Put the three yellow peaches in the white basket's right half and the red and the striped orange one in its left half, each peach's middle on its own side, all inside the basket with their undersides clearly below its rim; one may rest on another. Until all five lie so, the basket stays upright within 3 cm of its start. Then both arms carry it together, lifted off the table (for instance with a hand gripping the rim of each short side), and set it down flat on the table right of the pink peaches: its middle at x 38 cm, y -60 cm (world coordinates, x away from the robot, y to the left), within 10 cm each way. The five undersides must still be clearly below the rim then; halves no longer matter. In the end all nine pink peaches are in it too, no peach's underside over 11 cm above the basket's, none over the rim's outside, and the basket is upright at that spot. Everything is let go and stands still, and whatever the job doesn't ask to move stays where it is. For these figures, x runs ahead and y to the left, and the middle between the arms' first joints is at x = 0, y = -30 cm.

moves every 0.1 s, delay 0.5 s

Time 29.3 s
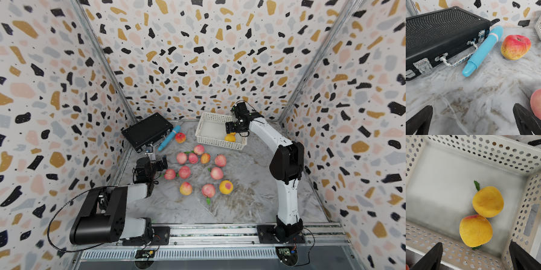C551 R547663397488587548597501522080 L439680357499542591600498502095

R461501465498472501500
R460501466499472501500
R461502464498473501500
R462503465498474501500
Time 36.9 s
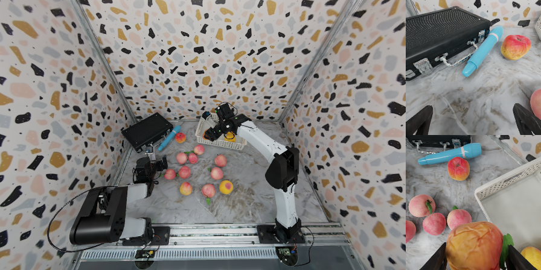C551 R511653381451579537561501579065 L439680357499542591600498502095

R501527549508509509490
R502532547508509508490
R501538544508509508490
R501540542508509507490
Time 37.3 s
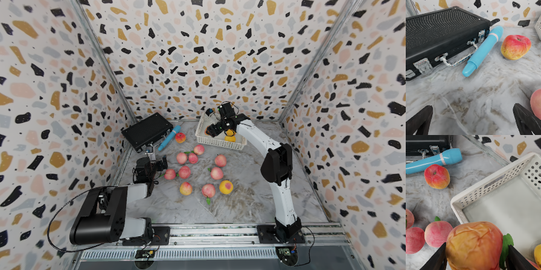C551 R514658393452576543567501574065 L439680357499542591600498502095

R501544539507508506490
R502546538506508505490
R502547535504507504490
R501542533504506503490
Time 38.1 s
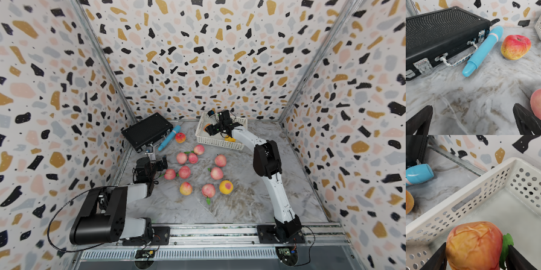C551 R513677412448565556575503566065 L439680357499542591600498502095

R503523518502504501490
R504524515501504500490
R504521513501504500490
R506521510500504499514
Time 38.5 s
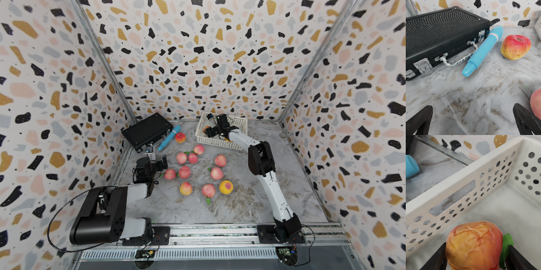C551 R511686416449564557576503565065 L439680357499542591600498502095

R506520508500503499509
R506520508500503499507
R506519508500503499500
R506517508500503499500
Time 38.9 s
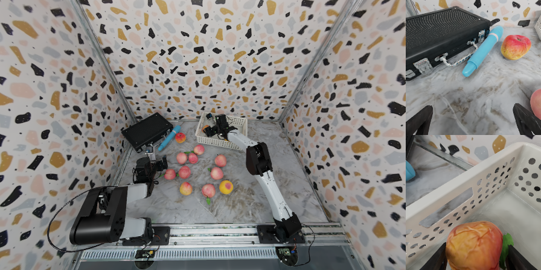C551 R510687420448561559576503565065 L439680357499542591600498502095

R507516508500503499500
R506515508500503499500
R508510506500504499500
R509504505500504499500
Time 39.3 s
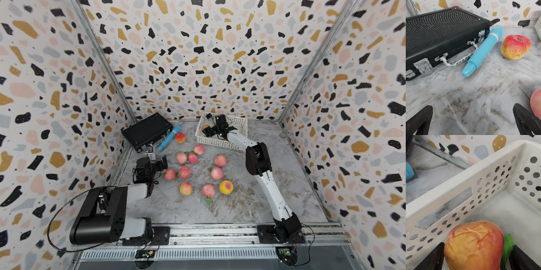C551 R510688420448561559576503565074 L439680357499542591600498502095

R509506504500503499500
R509506504500503499500
R508504505500503500500
R508501506501503500500
R508500507502504500500
R508500507501504500500
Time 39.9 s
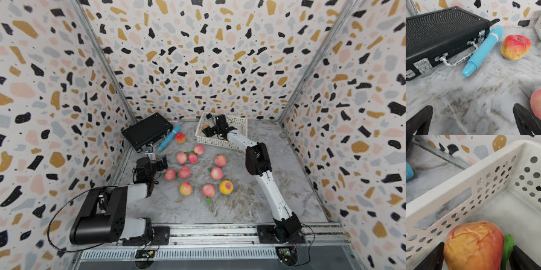C551 R510688420448561559576503565074 L439680357499542591600498502095

R508499507502504500500
R507497508502503500500
R507497507502503500500
R507496508502503500500
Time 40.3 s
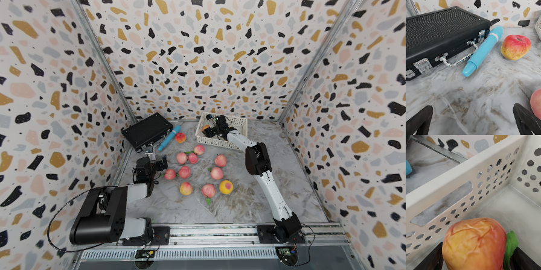C551 R510690420448562559576503565074 L439680357499542591600498502095

R507496508502503500500
R507497508502504500500
R507497508502504500500
R507497508502503500500
R507496508502503500500
R507496508502503500500
R507496508502504500500
R507496508502504500500
R507496508502503500500
R507496508502503500500
R507496508502503500500
R507496508502504500500
R507496508502503500500
R507496508502503500500
R507496508502503500500
R508478507502504500500
R509460506502504500500
R510438501502503500500
R512419496504503501500
R511430497504503501500
R512442490503503501500
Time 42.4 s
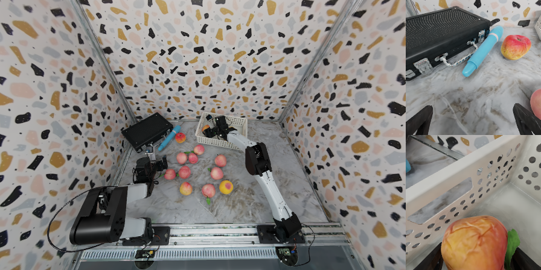C551 R510691419448563558576503564074 L439680357499542591600498502095

R515463481
R517482470497503497500
R517484465498503497500
R514481465500503498507
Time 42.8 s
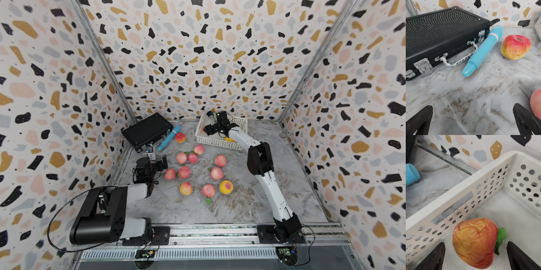C551 R511682418449564558577503564074 L439680357499542591600498502095

R512478466503503499507
R509480466504503500508
R506484464504502500500
R505488463504502500506
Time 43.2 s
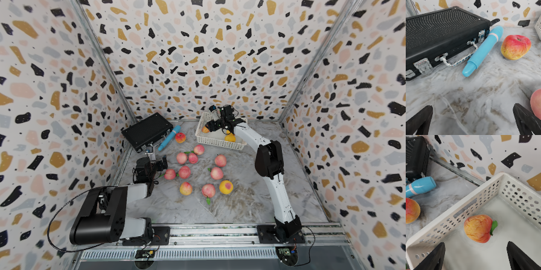C551 R515665410450564558577503564074 L439680357499542591600498502095

R505491464503502500500
R506493464503503499505
R506493464503503499500
R507495463503503499500
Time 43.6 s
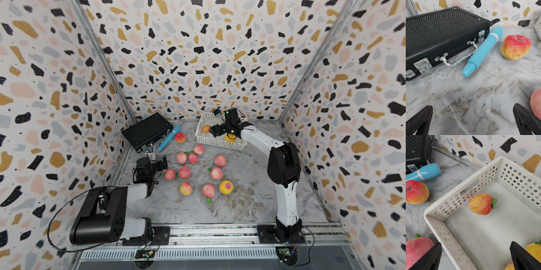C551 R521661397453567557578502562082 L439680357499542591600498502095

R507496463503503499500
R508498464503503499500
R507499464503503499500
R508501464502504499500
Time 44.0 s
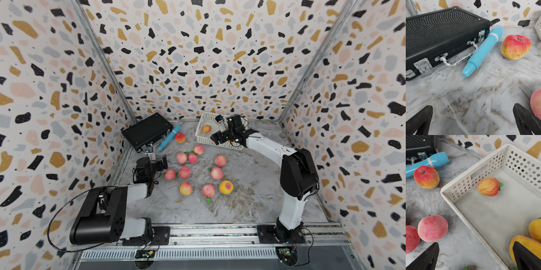C551 R524660382454568557578501562089 L439680357499542591600498502095

R508501464502504499500
R508502464502504499500
R508503464502504499500
R508504463502504499500
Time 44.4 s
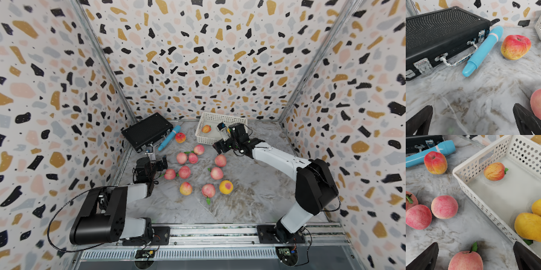C551 R526661368456569557579499562089 L439680357499542591600498502095

R509505463501504499500
R510506463501504499500
R511507463500505498500
R511510462500505497500
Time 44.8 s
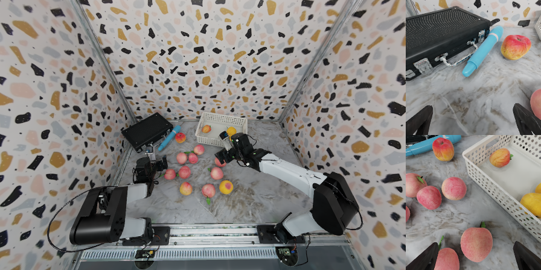C551 R529661354458570557579498561089 L439680357499542591600498502095

R512511461499505497500
R514513461499505496500
R515513462498506496500
R513511476499506496500
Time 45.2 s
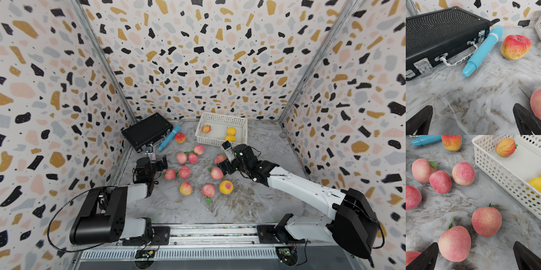C551 R531662340458570558579497562089 L439680357499542591600498502095

R513512479499506497500
R513512482499506497500
R511512479499505497500
R510509484500505497500
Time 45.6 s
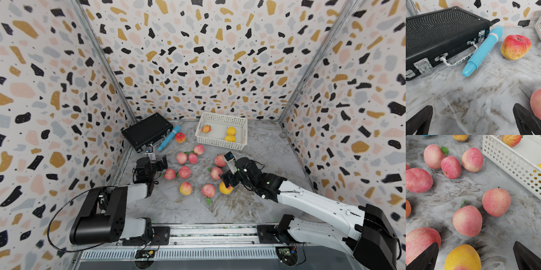C551 R533663327458570558578496562089 L439680357499542591600498502095

R509510488500505497500
R510511491500505497500
R509511493500504497500
R508510494500504497500
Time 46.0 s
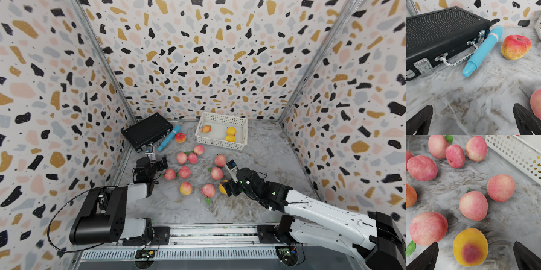C551 R535665317459571557579496561089 L439680357499542591600498502095

R507509494501504497500
R506509494501504497500
R507509495501504497500
R507507498501504497500
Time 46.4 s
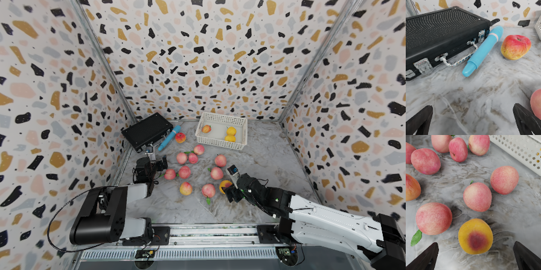C551 R536667312460571557580496560089 L439680357499542591600498502095

R506506500501504498500
R506505502501503498500
R505505502501503497500
R505505502501502497500
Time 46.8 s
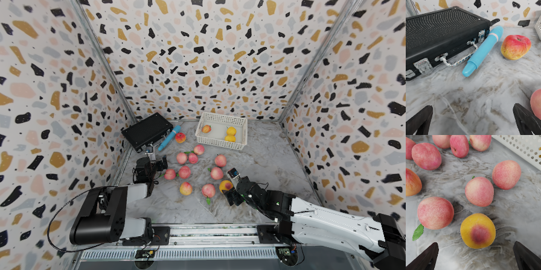C551 R536668309460572557580496560089 L439680357499542591600498502095

R505504502501502497500
R504504502501502497500
R504504502501502498500
R504504502501502498500
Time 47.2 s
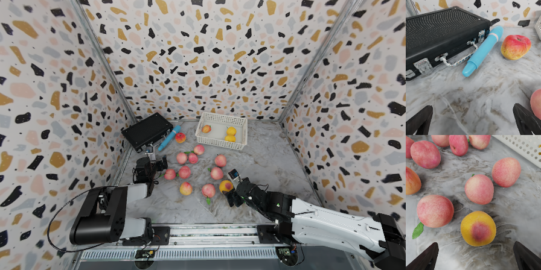C551 R537668309461572557580496559089 L439680357499542591600498502095

R504504502501502498500
R504504502501502498500
R504505502501502497500
R504505502501502497500
R504504502501502498500
R503504502501502498500
R503504502501502498500
R503504502
R503504502
R503504502
R502503502
R502503502
R502502502
R501502501
R501502501
R501503501
